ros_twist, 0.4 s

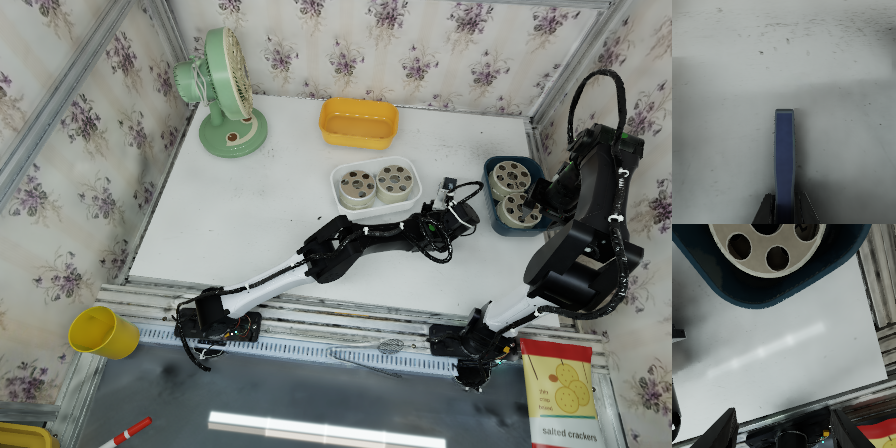R 243 -419 181, 0 1 -100, -48 -88 0, 52. L 387 -250 12, 87 -17 -46, -19 -98 0, 10. Camera -196 8 894, 49 3 -87, 7 -100 0

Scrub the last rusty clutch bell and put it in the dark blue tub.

right_twist: {linear: {x: 0.000, y: 0.000, z: 0.000}, angular: {x: 0.01, y: 0.00, z: 0.00}}
right_gripper: {position: 0.051}
left_twist: {linear: {x: 0.004, y: 0.004, z: 0.006}, angular: {x: 0.01, y: -0.01, z: 0.03}}
left_gripper: {position: 0.022}
